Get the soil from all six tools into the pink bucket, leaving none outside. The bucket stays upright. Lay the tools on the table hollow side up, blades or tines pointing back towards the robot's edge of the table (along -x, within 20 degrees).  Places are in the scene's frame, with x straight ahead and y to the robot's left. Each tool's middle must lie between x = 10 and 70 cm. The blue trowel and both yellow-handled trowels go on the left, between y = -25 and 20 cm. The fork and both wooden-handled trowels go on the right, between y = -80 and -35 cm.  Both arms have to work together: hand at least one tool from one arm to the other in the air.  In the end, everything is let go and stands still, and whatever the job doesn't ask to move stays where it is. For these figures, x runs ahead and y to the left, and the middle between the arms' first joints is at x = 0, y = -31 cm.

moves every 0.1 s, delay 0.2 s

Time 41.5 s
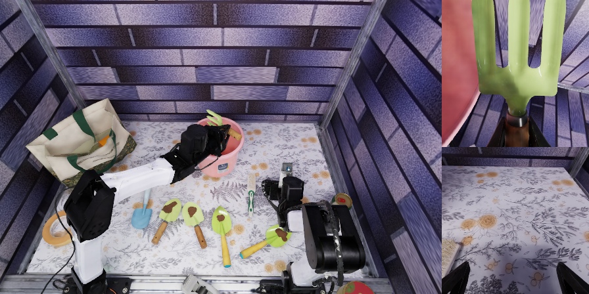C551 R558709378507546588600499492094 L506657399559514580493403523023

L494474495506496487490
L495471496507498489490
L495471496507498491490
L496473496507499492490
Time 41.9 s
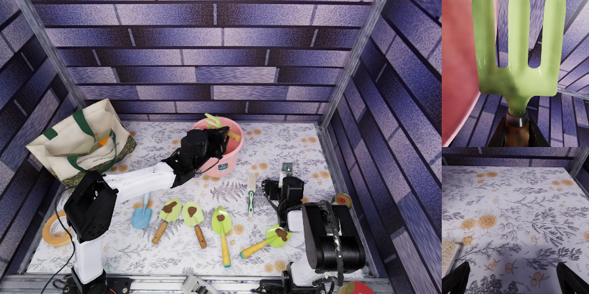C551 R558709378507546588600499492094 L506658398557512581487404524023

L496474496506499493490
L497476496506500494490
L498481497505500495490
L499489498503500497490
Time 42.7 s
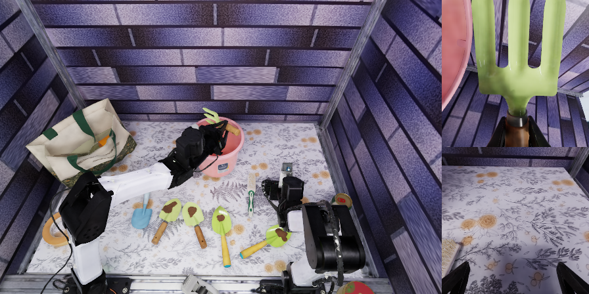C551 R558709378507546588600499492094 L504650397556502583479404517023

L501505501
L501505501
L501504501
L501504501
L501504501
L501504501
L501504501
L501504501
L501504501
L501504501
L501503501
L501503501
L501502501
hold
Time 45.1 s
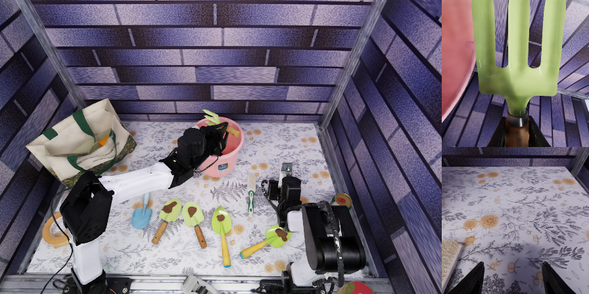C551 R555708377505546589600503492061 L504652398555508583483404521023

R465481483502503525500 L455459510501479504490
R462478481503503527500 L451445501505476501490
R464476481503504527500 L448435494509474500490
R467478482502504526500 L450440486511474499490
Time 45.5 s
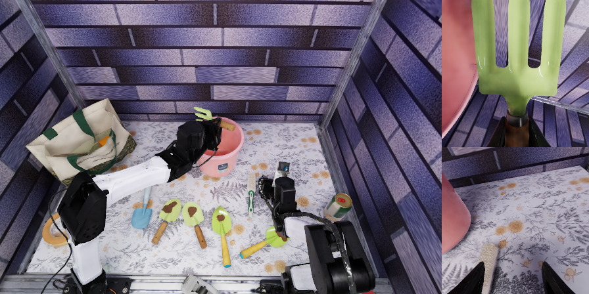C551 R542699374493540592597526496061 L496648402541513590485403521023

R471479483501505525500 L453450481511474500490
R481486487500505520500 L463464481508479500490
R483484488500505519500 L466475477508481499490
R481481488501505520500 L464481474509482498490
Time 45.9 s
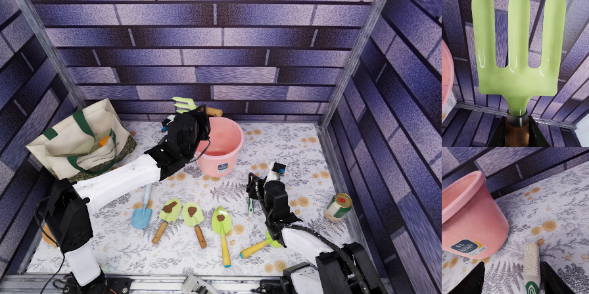C551 R530691370483532593589546500061 L485634400521505598480402509023

R482481489502504518500 L467484475508484498490
R481475490503503519500 L468485474509487497490
R482472490503504520500 L468487473509490496490
R483472491503503518500 L471492476508492497490
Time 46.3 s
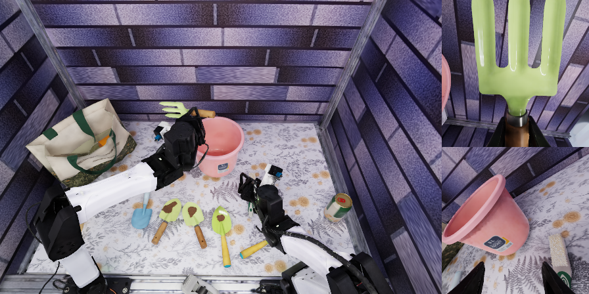C551 R522685366477527593579562502061 L478632394507499600479402500023

R482467491504503519500 L475501475507493498490
R482465491504504520500 L479509474507495498490
R483469491504503518500 L481513475505496499490
R483467490504503519500 L486516477505497499490
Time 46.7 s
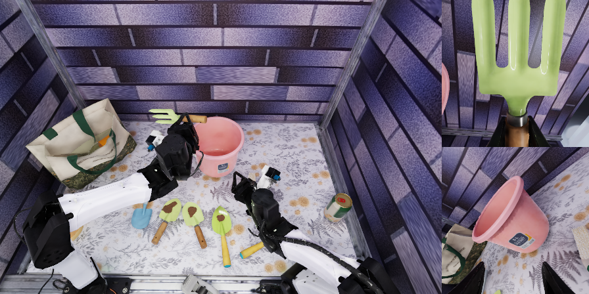C551 R513677361470519594565576505061 L471635386499493600477403493023

R482464490504503520500 L490515478506498499490
R481461489505502520500 L492517479505498499490
R479457489505501521500 L496516480505499499490
R481460490504501521500 L498513482505500499490
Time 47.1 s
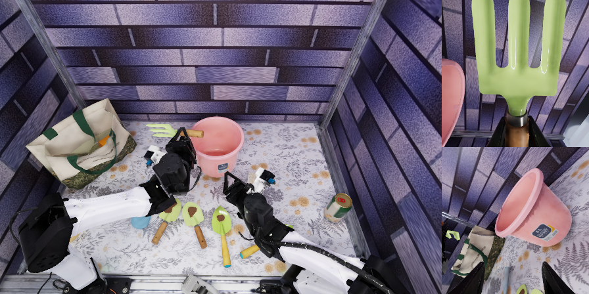C551 R504670357465512593552585509061 L469644380498491600479403491023

R481462491503501520500 L500515484504500500490
R487471495502502515500 L500515489
R489478498501502512500 L500513492
R490482499501502511500 L500510493501500503490
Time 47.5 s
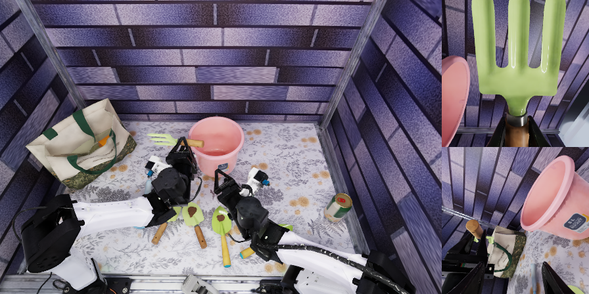C551 R497661353461504592538592513061 L470648376498488599476404487023

R489483499501502510500 L500510493501500503490
R490483499501502509500 L500511493500500504490
R493483500501502508500 L500511494499500504490
R494484500501502508500 L500510495499500504490
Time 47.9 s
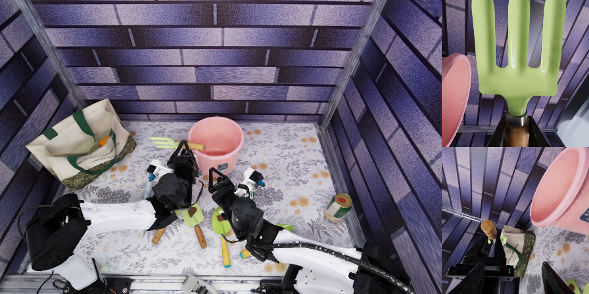C551 R492658352460500592530595513061 L471649374498486599475404486023

R494486500501502507500 L500510495499500504490
R494487500501501506500 L500512495499500504490
R494487500501501506500 L500513495499501504490
R496488500501501505500 L499512496499501504490
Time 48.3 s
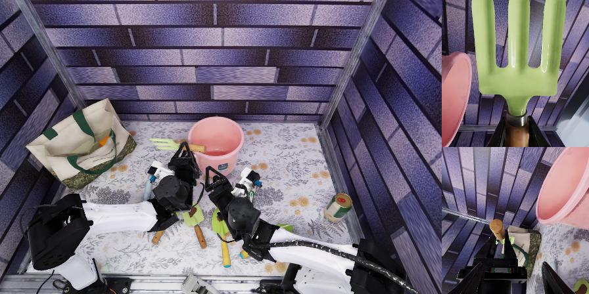C551 R490656351460498591526596513061 L471650374498485599475404485023

R498490500501502504500 L499509497499500504490
R499492501501502503500 L499508497499500504490
R500492502501502503500 L499508498499500504490
R500493502 L499508498499500504490
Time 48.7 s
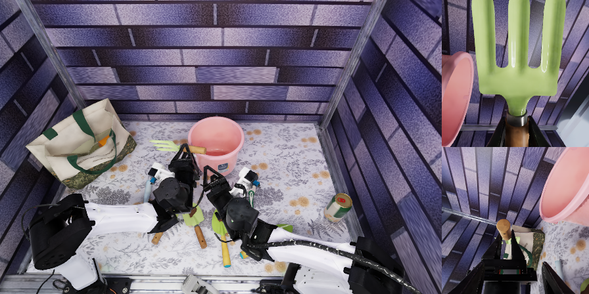C551 R489654351459497591523596514061 L471651373498485599475404485023

R500492501 L499507498499500504490
R500494501 L500504499499500503490
R500496500 L500502499
hold
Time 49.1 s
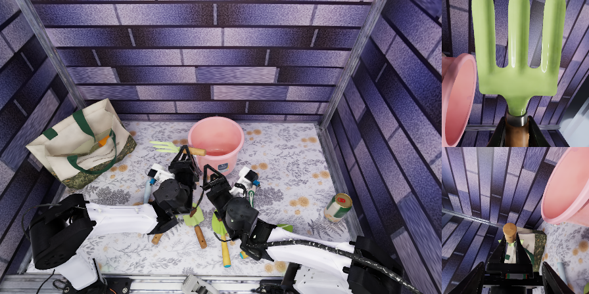C551 R489653351460495592522597514061 L471652373499486599478404486023

hold
hold
hold
hold
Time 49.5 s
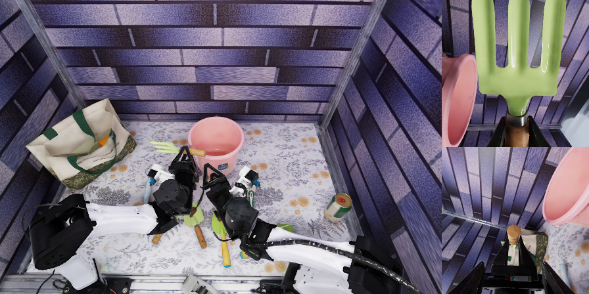C551 R489652351461495592521597514061 L471653372499486599479403486023

R495499506500499500500
R490496512500498500500
R487495521
R486495526
R490497519
R491499517
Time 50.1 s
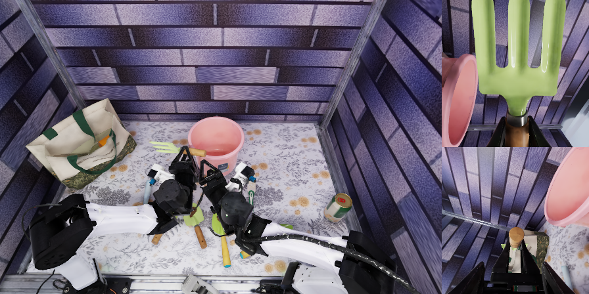C551 R485651357462495592521597514061 L471653372499486599479403486023

R492498516
R493498518
R493498516500498500500
R494499512
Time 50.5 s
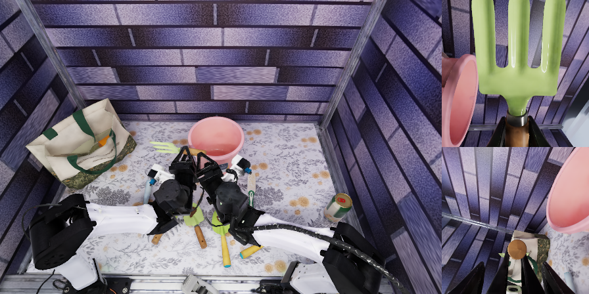C551 R483651363462496592521597513061 L471653372499486599479403486023

R495498511
R496501510
R496502510
R496501510500499500500
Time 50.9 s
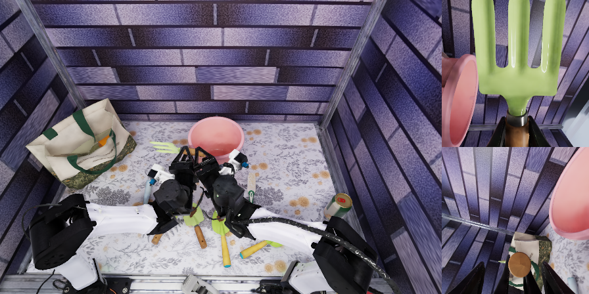C551 R482651366461496592521597513061 L471653372499486599479403486023

R497500508
R499499505501499500488
R500499503501499500488
R501499502501499500493
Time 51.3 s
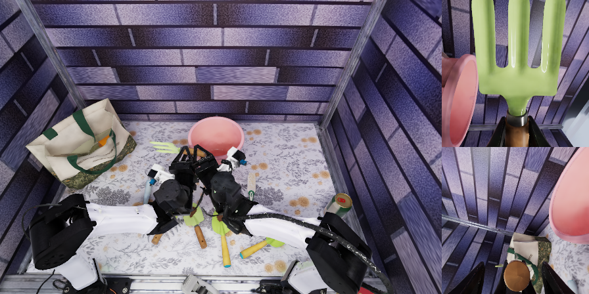C551 R481651368462496592522597513058 L471653372499486599479403486023

hold
hold
hold
R500501500500499500488
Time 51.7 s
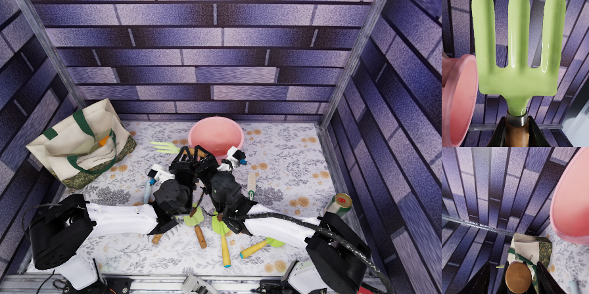C551 R481651368462496592521597513049 L471653372499486599479403486023

R500502498500499499488
R500502498500500499460
R501502498500500499463
R501500498500500500479 L501502501
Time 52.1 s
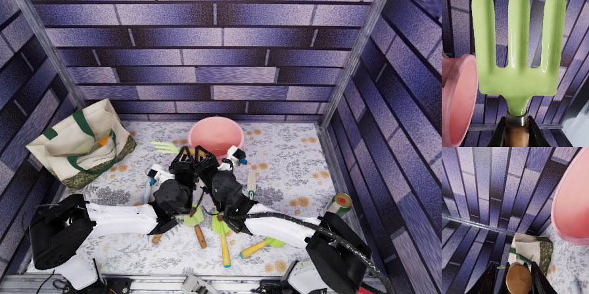C551 R481651369461496592521597513023 L471652372499486599478404486023

R501501498500500500479 L501502501
R501500498500500500479 L501502501
R501501498 L501502501
R501501498 L501502501
R501501498 L501502501
L501502501
L501502501
L501502501
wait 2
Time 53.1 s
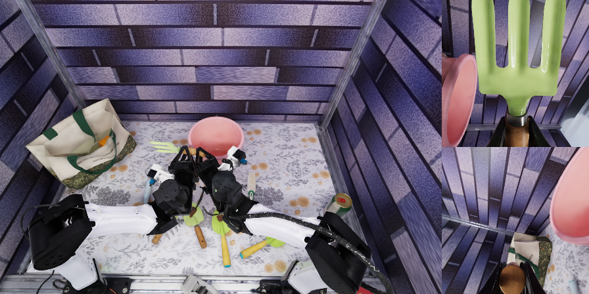C551 R481651369461496592521597513023 L471652372499486599478403486023

hold
L501501500500500500534
L501501500500501500534
L501501500500501500527
R500498500
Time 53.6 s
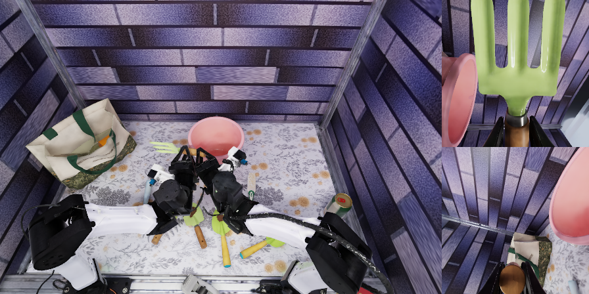C551 R481652368461496592522597513023 L471653372499486599479403486055

R500497500
R500497501
R499498501
R499498501
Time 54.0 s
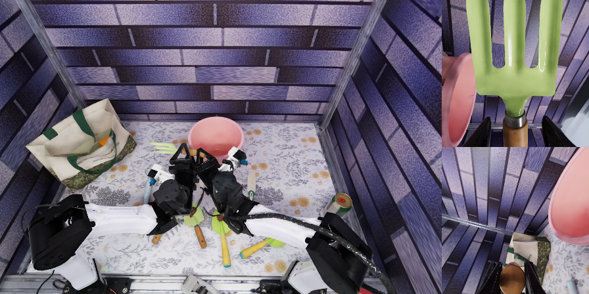C551 R481652368461496592522597513023 L472653372500486599479403486055

R499498500 L497500489501498500500
R499498501 L495500479501497500500
R499498501 L492502472501498504500
R499498501 L490499470501499507500
R499498500 L478494479502499512500
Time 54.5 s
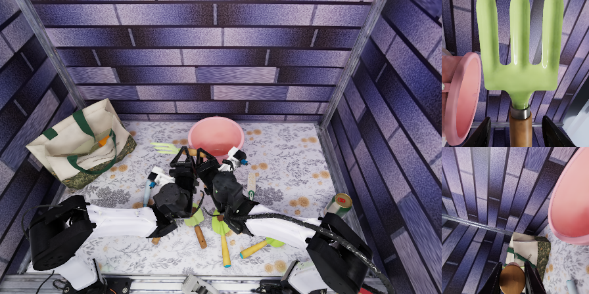C551 R481652368461496592522597513023 L473656368502487599482402488055

R499498500 L470490487502498515500
R499502500498498498490 L461493496502498520505
R500506499496497496490 L457497502501499523505
R500507498496497496490 L468500504500499520500
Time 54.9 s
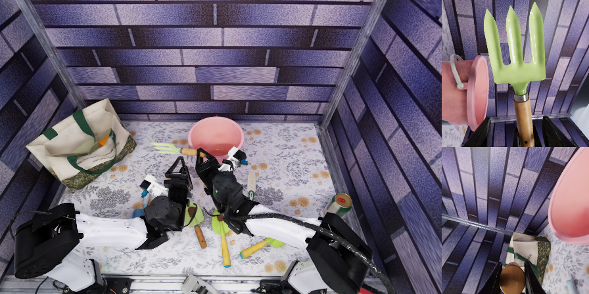C551 R481652368461497592522597513023 L466656362504487599495401487057

R501511496494495493490 L471504503498500521500
R502515496493494491490 L472509502497501523500
R502514496493494491490 L472511502497500521500
R505516494491492488490 L469513501496500522500
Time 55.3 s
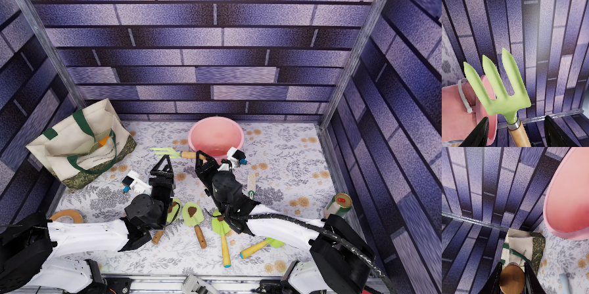C551 R481655367457504590528596509023 L454657363505489599513402488059

R508517492488490485490 L470517500495501524500
R508514493490491487490 L475515500496501520500
R512514490489490485490 L475517499495501522500
R515518487487488482490 L476522498493502524500
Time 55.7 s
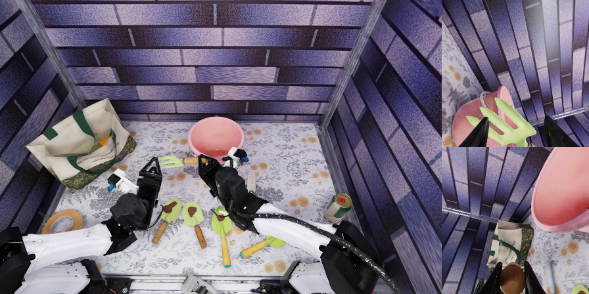C551 R483658366452517586536593502023 L443661364505493600532406492059

R520520485485486479490 L471527497491501527500
R522519483484485478490 L471527496490501528500
R522522480483484477490 L478526497489501529500
R522526478481483476490 L481527498487502530500
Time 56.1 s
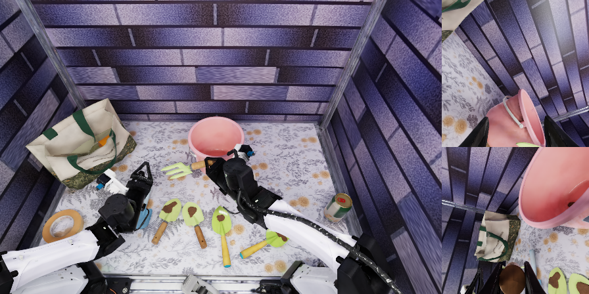C551 R489660364448534578550587496023 L434667363506501600551414498059

R524528476481483476490 L485524499487502530500
R526526474481483476490 L487520499487502530500
R526527474480482476490 L491511501488503530500
R526528473480482476490 L493502503489503529500
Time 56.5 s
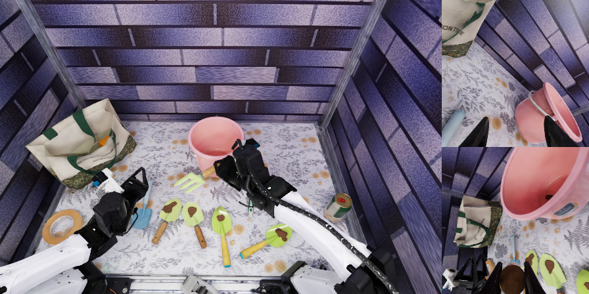C551 R496662361448552567564576491023 L430674363506514599570428506059

R527530474479482476490 L494493504491503528500
R529531473478482476490 L494492504491503528500
R531529474478482477490 L494494503491503529500
R533527475478482477490 L493495503491503530500
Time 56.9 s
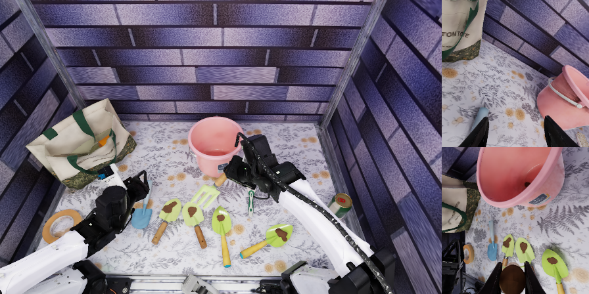C551 R505666356454574549581557490023 L429677363505528596588453509059

R534527474478483478490 L492497502492504530500
R535526474477483478490 L490497502492503530500
R534526473477483478490 L487498501493503530500
R533525474477483478490 L485498500493502530500
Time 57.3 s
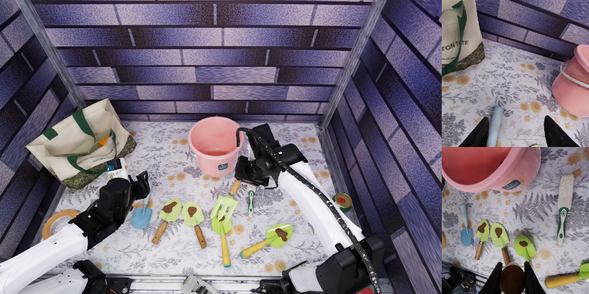C551 R515670352465589530592538493023 L429678364502539592598479506059

R530525475477482478490 L482500499494502530500
R530524476478482478490 L481501498494502530500
R532526480478481478490 L479503498495502530500
R537527482479481478490 L478503498495502529500
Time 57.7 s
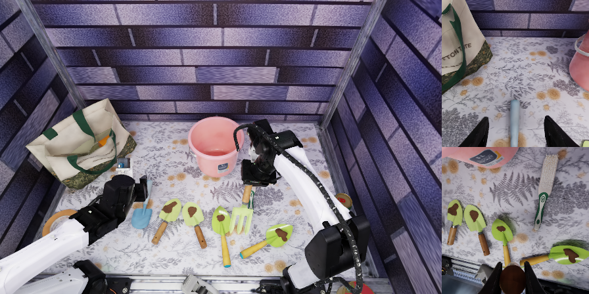C551 R521675349477597512597523500023 L427681363497546589600503501059

R544528486480484480490 L479501498496501527500
R549527488480486482490 L480502498496501525500
R549525488481488484490 L481503497496500523500
R550525486480490486490 L481503497496500521500
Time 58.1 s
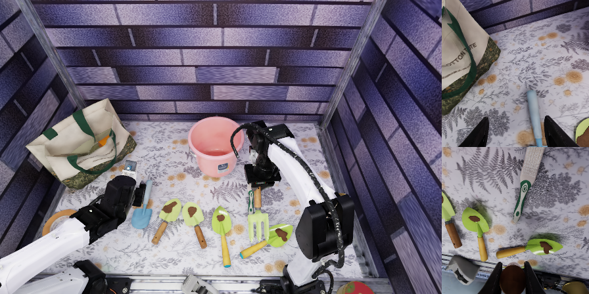C551 R530682349493600497599507512023 L424685362490550586596528495059

R549524483480491488490 L481504497496500521500
R551525480479493489490 L481505497496500521500
R540521477480494491490 L483504497497499517500
R539520475480494493490 L483503497497499517500
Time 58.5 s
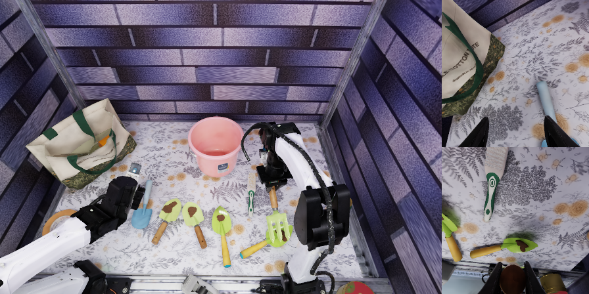C551 R544688351504599488599498517023 L421687360485552584589544489059

R539521473479494495490 L483502497497499517500
R545523471478495495490 L482503497496499519500
R536520473480495496490 L483503498497498516500
R533521471480496497490 L483502498497499517500
